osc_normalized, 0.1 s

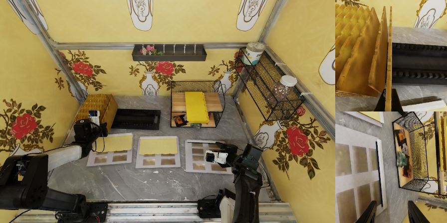R 241 -324 120, 78 31 -54, 60 -15 79, 43. L 415 283 107, 87 -11 -48, -8 -99 8, 4. Camera -76 -70 799, 64 -1 -77, -3 -100 -1

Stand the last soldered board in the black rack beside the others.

[0.000, 0.000, 0.000, 0.000, 0.000, 0.000, 0.00, 0.023, 0.009, 0.000, 0.000, 0.000, 0.000, 1.00]
